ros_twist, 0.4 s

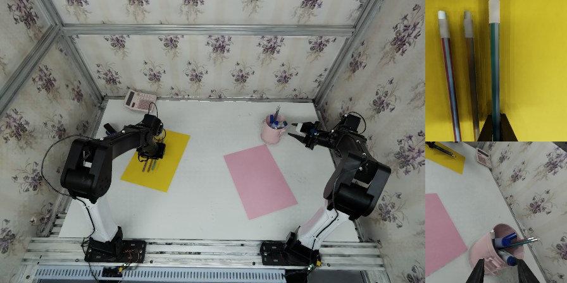R 419 -341 174, 57 76 -30, 76 -35 55, 33. L 384 216 19, 24 -4 -97, -13 -99 0, 5. Camera -118 -30 868, 57 0 -82, 1 -100 1

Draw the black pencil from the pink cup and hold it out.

right_twist: {linear: {x: 0.023, y: 0.039, z: -0.049}, angular: {x: -0.04, y: -0.07, z: -0.01}}
right_gripper: {position: 0.029}
left_twist: {linear: {x: 0.000, y: -0.001, z: 0.024}, angular: {x: 0.00, y: 0.00, z: -0.02}}
left_gripper: {position: 0.016}
